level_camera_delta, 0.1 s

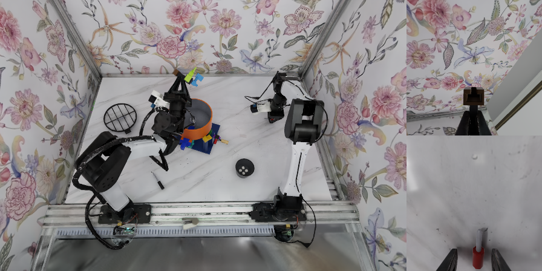R 341 885 609, 2 100 -1, 7 1 100, 35. L -79 565 555, 8 -40 91, -35 -87 -35, 8. Camera 903, 0 87 50, 100 0 0

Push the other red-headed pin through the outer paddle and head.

R503502504502501499501 L500500500500500500492
